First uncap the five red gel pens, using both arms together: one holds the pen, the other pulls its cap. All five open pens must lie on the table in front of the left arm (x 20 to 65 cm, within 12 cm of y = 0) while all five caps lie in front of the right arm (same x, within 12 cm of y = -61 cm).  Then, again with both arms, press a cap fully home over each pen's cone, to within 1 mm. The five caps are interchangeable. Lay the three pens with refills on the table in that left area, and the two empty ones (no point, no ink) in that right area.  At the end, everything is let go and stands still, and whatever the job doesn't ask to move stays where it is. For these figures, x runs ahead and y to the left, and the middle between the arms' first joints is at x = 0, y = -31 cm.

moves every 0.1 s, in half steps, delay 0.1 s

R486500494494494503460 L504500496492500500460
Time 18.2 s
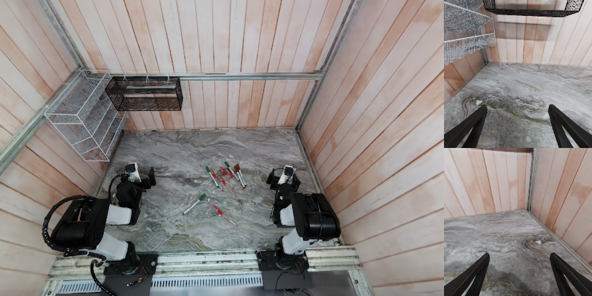C551 R574695375532514594595501467095 L405694375492517598599494509095

R472500490489488502460 L509502492480502499460
R435500476473472506460 L518500481456504496460
R398506463456458508468 L528498474434506495476
R362522447435444505477 L537516464405506494485
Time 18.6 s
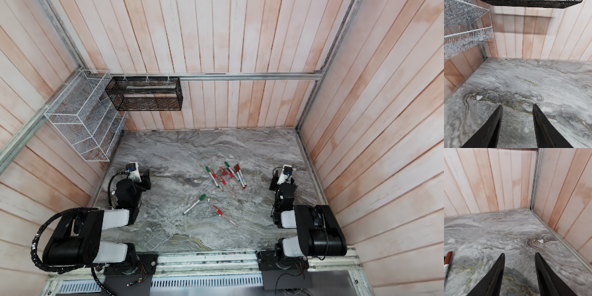C551 R569692373526518595597501474040 L407692373494526596600495508041

R347542436415438502493 L542554443379506494500
R341564423400434494500 L542612418356506496500
R342576409393434486500 L543636399344506498500
R348568398396434475500 L538636396360504500500
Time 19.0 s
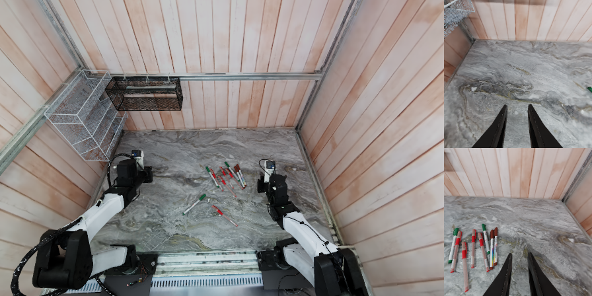C551 R543689368494544589600498508025 L414690374500563578600495505033

R356558395402436470500 L531624394378504500500
R363552394410438460500 L516584404416500500500
R368544396417438456500 L508542431448498499500
R372558398425440450500 L505510458475498499500
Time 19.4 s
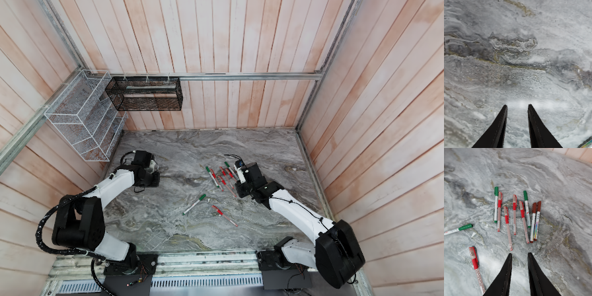C551 R515696356476580555589496545025 L418708364499594534600499504033

R380572401432440446500 L504498478486498499500
R409582412444448451500 L505496487490500498500
R436580423455456454500 L505496490493500498500
R476550446472472469500 L505496493493500498500
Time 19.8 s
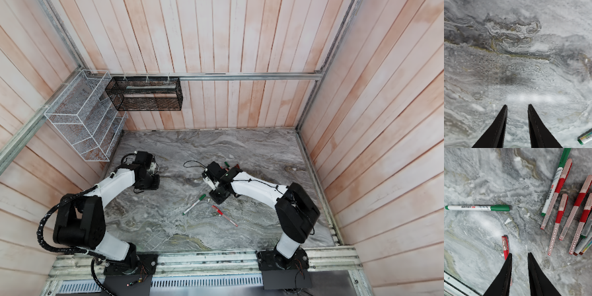C551 R493708344486597520570495571025 L418708361499596528600499505033

R493524466483484481500 L505496493493500498500
R508504476489492488500 L503498494
R508496485493496493500 L503500494
R506498486493496493500 L502502496
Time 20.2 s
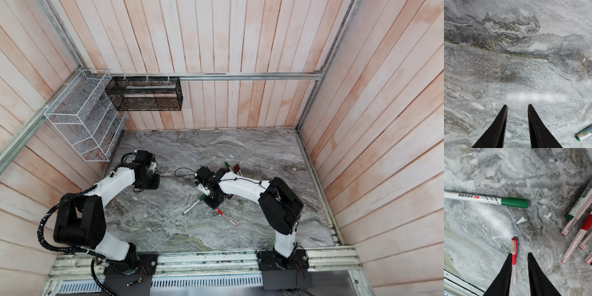C551 R490713340493599512564495577025 L418708361500596526600499504033

R508500485493496493500
R508500485493496493500
R506500486493496493500
R506500489493496495500
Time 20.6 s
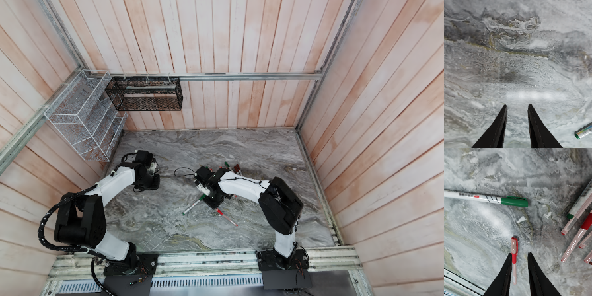C551 R490713339494599512563495577025 L418708360500597525600499505033

R505502490494496497500
R505502493
R502502496
hold
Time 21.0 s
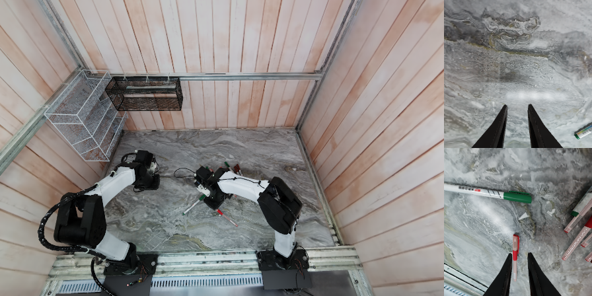C551 R491713338495599509562496578025 L418708360500597525600499505033

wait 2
R494510497
R490520492499502499500
R490534492496502493500
R493546495495502491500
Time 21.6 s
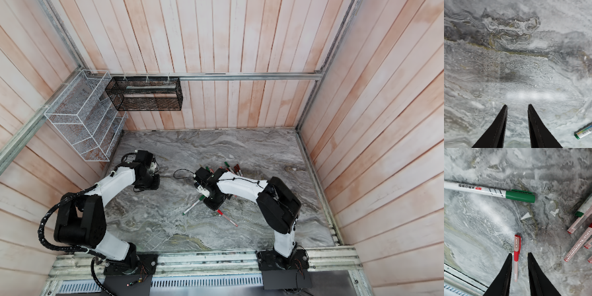C551 R490715337496600508561496579025 L418708360500597525600499505033

R496542501495504491500
R495532507497506494500
R494516508
R494508508
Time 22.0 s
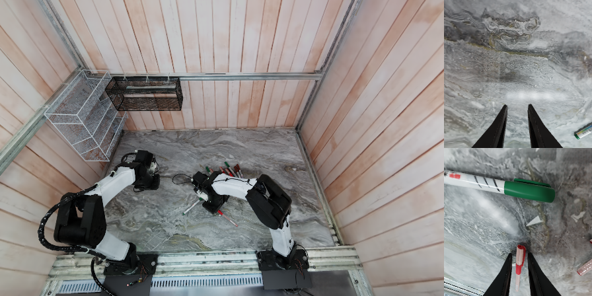C551 R490722336502600503560496580025 L418708360500597525600499505033

R495502507
R497502506
R497502506
R498500504
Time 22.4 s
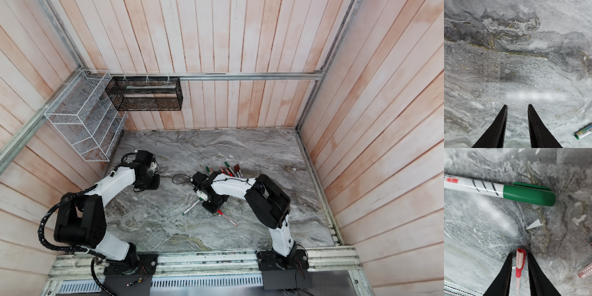C551 R490722336502600503560496580025 L418708360500597525600499505033

R498500504
R498500504
hold
hold
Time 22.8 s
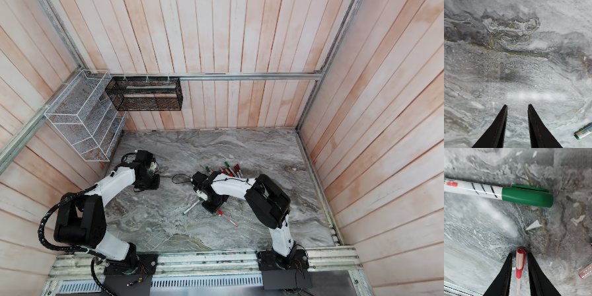C551 R490722336502600504562496579025 L418708360500597525600499505033

hold
R501500501499500499476 L499500499500500500508
R500500500499498499476 L500500500500500500508
R500490500501498501489 L500500500500500500505
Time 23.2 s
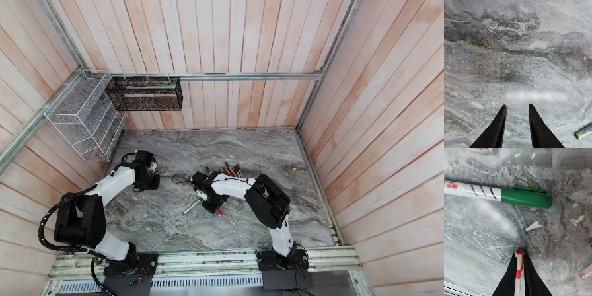C551 R489722337501600504562496578013 L418708360500597525600499505038

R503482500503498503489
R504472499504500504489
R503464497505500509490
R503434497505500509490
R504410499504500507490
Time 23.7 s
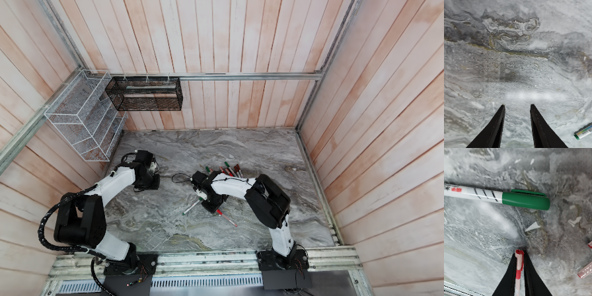C551 R489721337500600505562496578013 L418708360500597525600499505040

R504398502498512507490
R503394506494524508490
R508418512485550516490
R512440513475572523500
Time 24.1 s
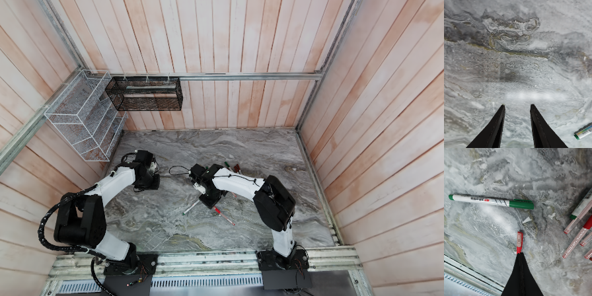C551 R487709339496600506567498574000 L418708360500597525600499505040

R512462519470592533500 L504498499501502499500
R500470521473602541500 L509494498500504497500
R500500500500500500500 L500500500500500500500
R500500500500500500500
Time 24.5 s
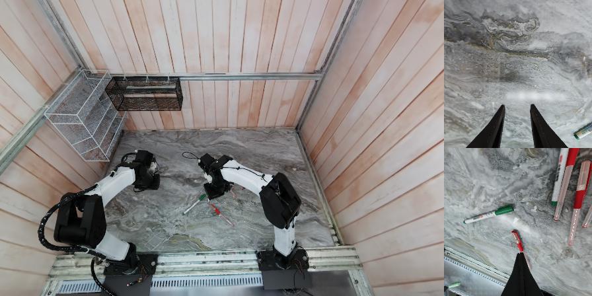C551 R489705344487599498590513541000 L418708360500597525600499504040

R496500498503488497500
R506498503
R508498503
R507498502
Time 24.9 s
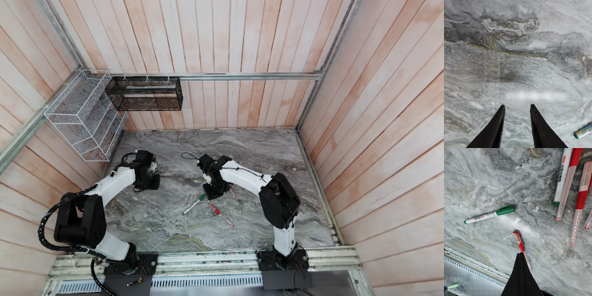C551 R488706344488599498589512544000 L419708360500597525600498504040

R506498500
R506498500
R518488508500504500500 L514500495500496500484
R529476514499506499500 L527500489500492500484
R562456533500512497500 L565500476499482499491
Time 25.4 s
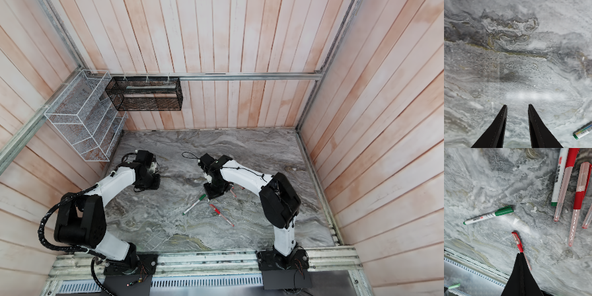C551 R489706345488599498590511543000 L420708360501597525600498505029

R588436547503516494500 L590500462499470499500
R616436565505520493500 L614500447499458499500
R634444573506522492500 L625500438499446499500
R644464572505522487500 L625500435497436500500
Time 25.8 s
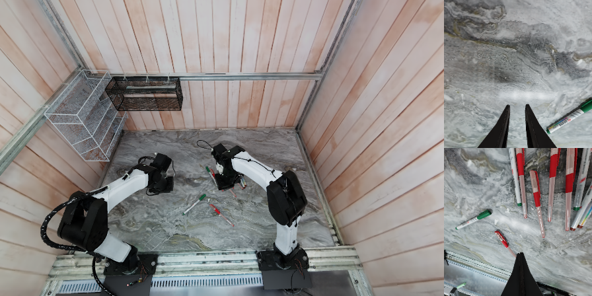C551 R504701354490600498595510530000 L438708355502597525599495511025

R647476569503520486500 L625500441499430501500
R642480571503518486500 L620502442499426501500
R640484573502518485500 L616504440500426503500
R633494571499518484500 L613504440498426504500
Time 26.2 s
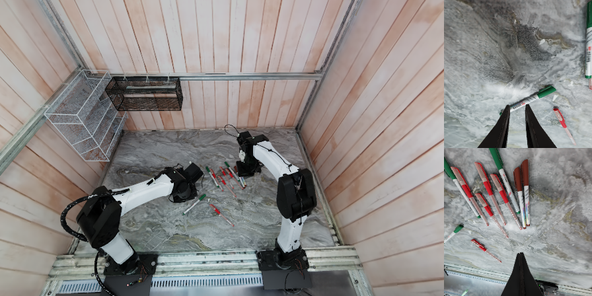C551 R528697368495600502599504513000 L465707346499597525594492534025

R626504564495516486500 L613504440500428506500
R593506543494510487500 L608504440500430506500
R565502527493504490500 L602504440500432508500
R531498507496498493500 L572512448499440511500
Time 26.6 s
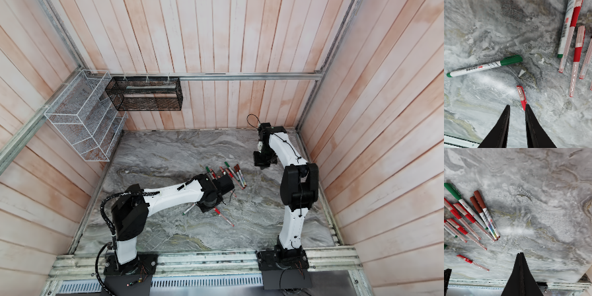C551 R548697380501600502600499499000 L491707338497597524581488558025

R510498499496494496500 L546522458498448513500
R504500496496494496500 L501524472498464515500
R504500496497496497500 L478522485499474517500
R503498497 L466512493499484517500
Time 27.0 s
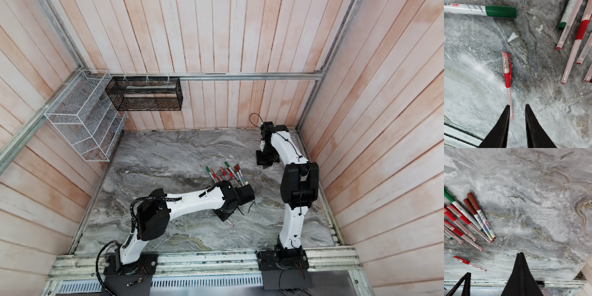C551 R550697380502600501600498499000 L504710332494597522567488573025

L469506496501492516500
L472506499499496514500
L472506499499498514500
L472506499499498514500
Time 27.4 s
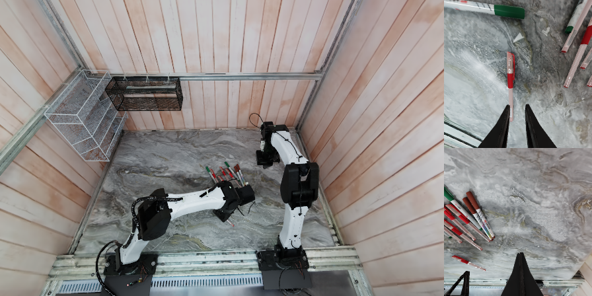C551 R550697380503600501600497500000 L504710331492597521564488576025

L473506497499498514500
L476506497501498513500
L483504499501500510500
L492502500
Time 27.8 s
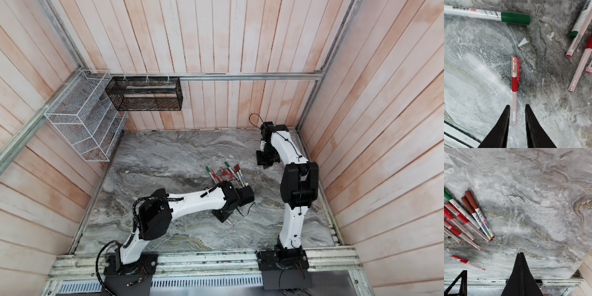C551 R550697380503600500600497501000 L501711331488597521563491577025

L494500500
hold
hold
hold
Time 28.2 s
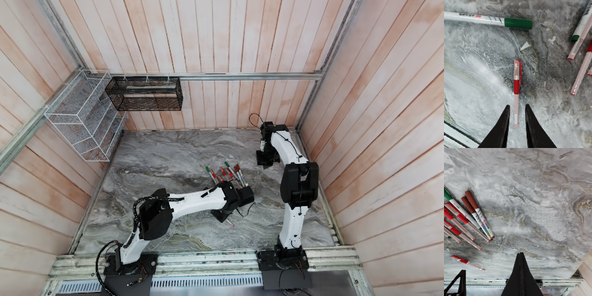C551 R550697380503600500600497501000 L500711331486597521564492577025

L500506497
L499510496
L499520496499502501500
L497530497497502506500
L497538497495502507500
L497542497495500507500
L500536497497500506500
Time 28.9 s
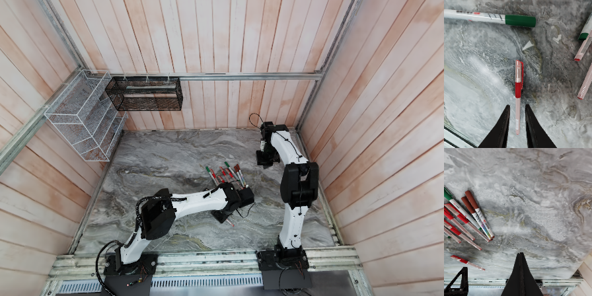C551 R550697380503600500600497501000 L500714331483596520564495577025

L504530499497500503500
L504524499
L506518500499502501500
L506510500
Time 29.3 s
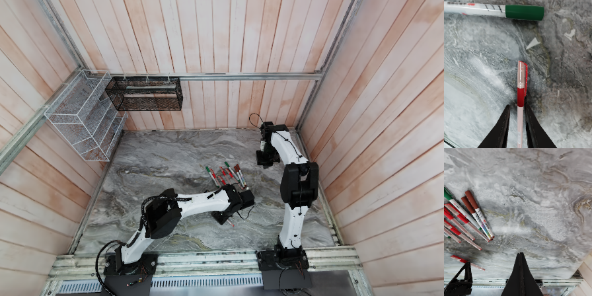C551 R550697380503600500600497501000 L499719331479596519564499577025

L506506500
L506504500
L506502500
L506502500
L506502500
L506502500
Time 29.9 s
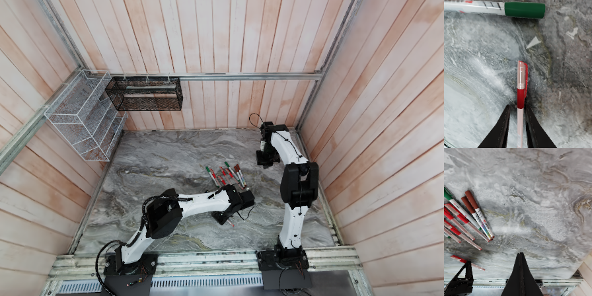C551 R550697380503600500600497501000 L499719331479596519564499577025

L504502499
hold
hold
hold
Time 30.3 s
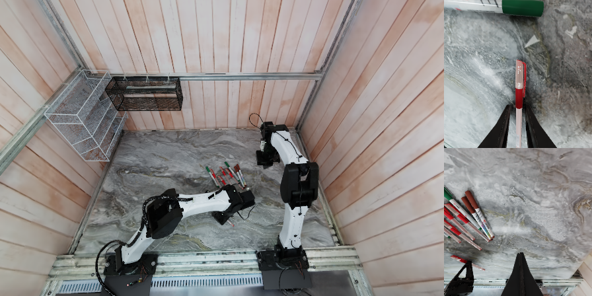C551 R550697380503600500600497501000 L500720331480596519564498577025

hold
R500500500500508508540 L500500500500500500476
R499500501501516516540 L500500500500500500476
R499500501503538536528 L500490500500500497491
R497500503506558551500 L500482500502500496492
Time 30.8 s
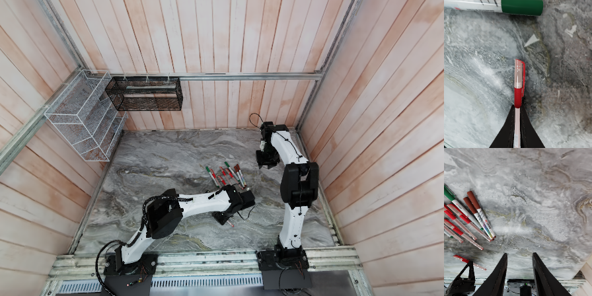C551 R550697380500600501600500498040 L500720331480596519564498577009

R497500500514574566500 L500472500502500493492
R489484502525582572500 L500464500503498492492
R480468513540586574500 L500434500503500492492
R476458530550586573500 L500406500503500492492
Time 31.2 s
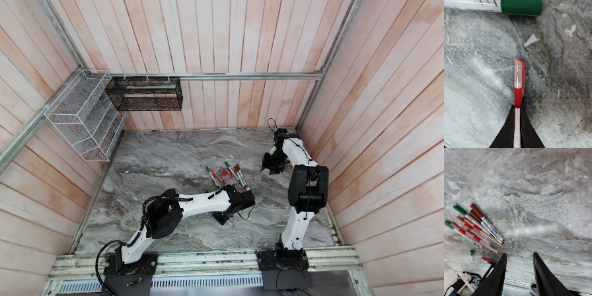C551 R552701378475597506589525462042 L500719331480596519564498577009

R478460539554576565500 L494388505506512489492
R482460546555568555500 L487382509509524486492
R479452546546548539500 L468404518515550481492
R475444541538532527500 L457432531521572476492
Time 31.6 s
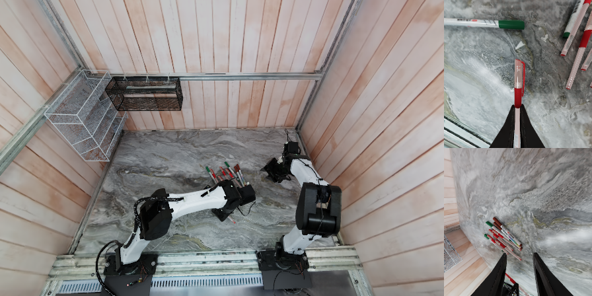C551 R551701377460585535559553439042 L501707331488597523569492571009

R446442527532516517500 L455462543524590467492
R412454501524508511500 L473472562526602455492
R378468476515504508500 L493472566521612443492
R366474468513506505500 L508470563517618436492
